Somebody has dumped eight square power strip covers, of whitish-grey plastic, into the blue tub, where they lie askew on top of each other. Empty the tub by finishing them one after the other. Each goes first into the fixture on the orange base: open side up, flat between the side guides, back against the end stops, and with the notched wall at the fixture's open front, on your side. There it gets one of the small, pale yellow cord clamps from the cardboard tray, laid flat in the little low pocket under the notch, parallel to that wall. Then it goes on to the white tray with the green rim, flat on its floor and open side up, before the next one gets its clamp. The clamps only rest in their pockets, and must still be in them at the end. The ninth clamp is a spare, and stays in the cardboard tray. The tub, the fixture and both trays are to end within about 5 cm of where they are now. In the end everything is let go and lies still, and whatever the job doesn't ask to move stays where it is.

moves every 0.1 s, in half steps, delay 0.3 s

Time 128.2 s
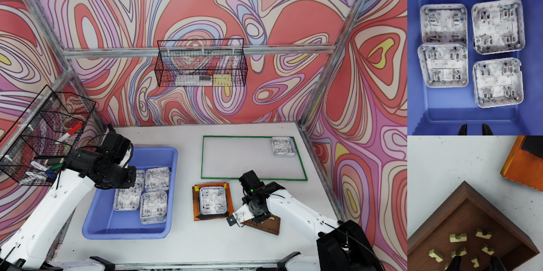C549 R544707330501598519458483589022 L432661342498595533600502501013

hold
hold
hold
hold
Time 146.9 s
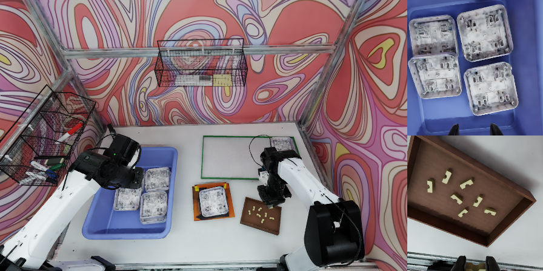C549 R558693331504599484599499517015 L443664342503592539598505480026

L661544486532590503500
L665546483532592501500
L669550481532594499500
L672550476531594493500
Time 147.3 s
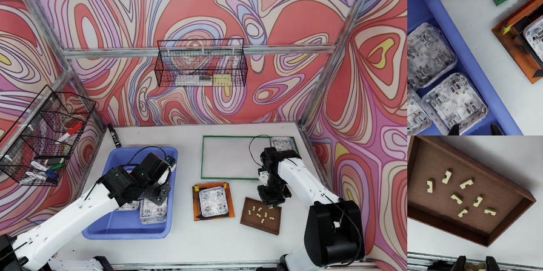C549 R558693331504599484599499517015 L466671337519588544579513440026

L676550470531594487500
L662568467527586485500
L647584465523578486500
L597596466512556495500
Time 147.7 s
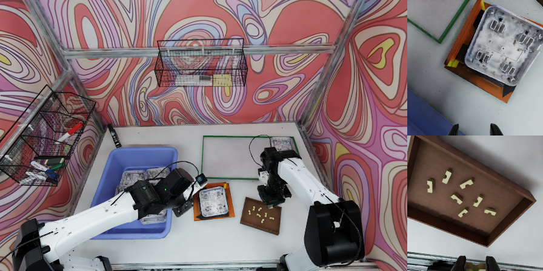C549 R558693331504599484599499517015 L490679334537582543546524415026

L557594468502538502500
L532558475500524500500
L524530479500516496500
L520514482499514494500
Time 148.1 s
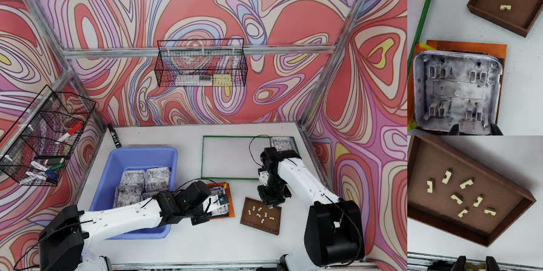C549 R558693331504599484599499517015 L504694330547581536521529407026

L516512480497512494500
L512516479498512496500
L510518479496512498500
L508514483498510498500
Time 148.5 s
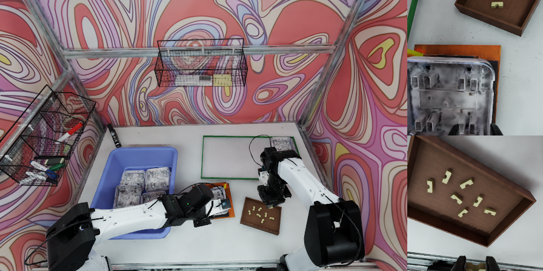C549 R558693331504599484599499517015 L505696330549580535519530406026

L509508489498506498500
L505506493
L502504498
hold
